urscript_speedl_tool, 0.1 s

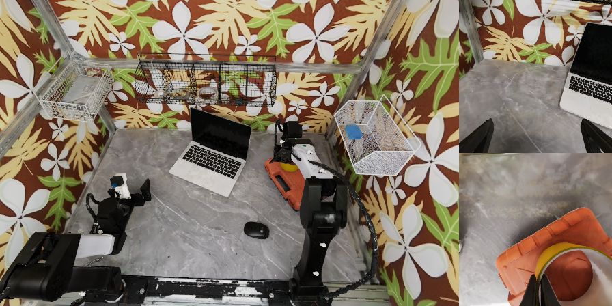R 234 777 585, 5 87 49, 100 -1 -10, 6. L -360 757 443, 3 16 99, 99 -11 -1, 94. Camera 888, 0 79 61, 100 0 0

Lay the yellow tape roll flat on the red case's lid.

speedl(in_tool([0.007, 0.002, -0.003, 0.00, 0.05, 0.00]), a=5) # right
rq_move(255) # right
speedl(in_tool([0.000, 0.000, 0.000, 0.00, 0.00, 0.00]), a=5) # left
rq_move(0) # left
